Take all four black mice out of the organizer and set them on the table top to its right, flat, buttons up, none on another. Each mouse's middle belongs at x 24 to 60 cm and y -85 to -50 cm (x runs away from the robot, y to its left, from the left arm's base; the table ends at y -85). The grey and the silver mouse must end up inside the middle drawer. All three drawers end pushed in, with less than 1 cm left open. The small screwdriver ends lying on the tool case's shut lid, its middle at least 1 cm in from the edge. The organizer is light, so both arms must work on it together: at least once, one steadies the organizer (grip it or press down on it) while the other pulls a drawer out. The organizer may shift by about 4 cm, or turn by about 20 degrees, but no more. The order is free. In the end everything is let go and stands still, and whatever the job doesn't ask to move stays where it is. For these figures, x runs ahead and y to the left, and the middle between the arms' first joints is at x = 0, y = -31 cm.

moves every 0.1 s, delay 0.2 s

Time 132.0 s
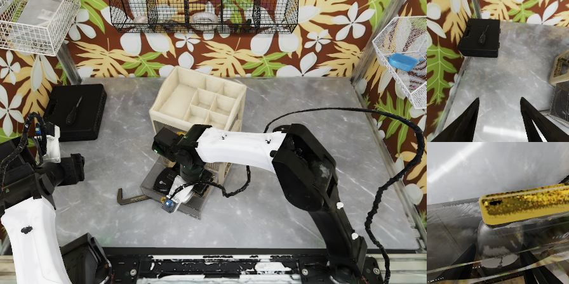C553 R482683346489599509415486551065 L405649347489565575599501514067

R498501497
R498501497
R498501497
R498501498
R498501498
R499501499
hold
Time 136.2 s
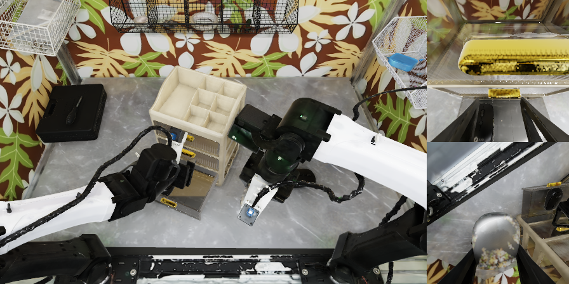C553 R525641323488599506415486551055 L478657357532553579592502461067

R508494498 L505489505503500498500
R507495499 L504493503
R504497500 L502498501
R502500501 L501498501
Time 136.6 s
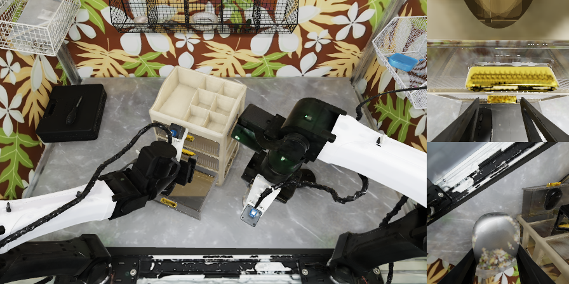C553 R526640322487599507415485550055 L479654358533550580592501461067

L500498501
R499501502 L500498501
L500498501
L500498501
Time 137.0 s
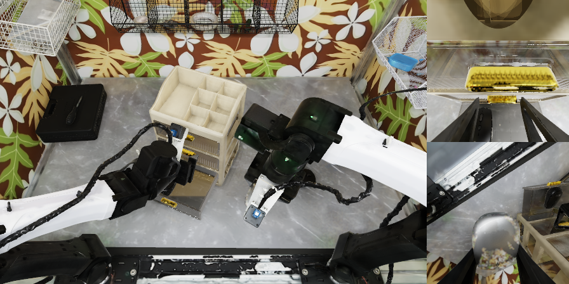C553 R527639322487599508415485550055 L480654358533550580592501461067

L500498501
L500498501
L500498501
hold
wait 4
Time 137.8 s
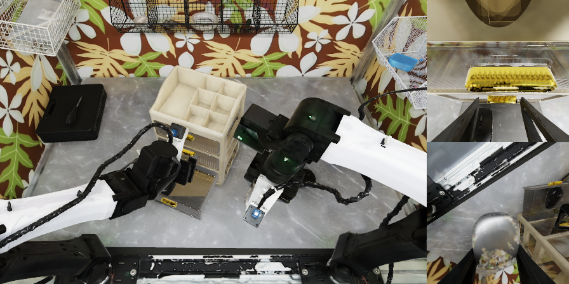C553 R527640322488599508415486550055 L480654359533550580592502461067

L500499500500500499460
L500499500500500499460
L499499501500500500460
L499500500500500500460
L496500492499500500460
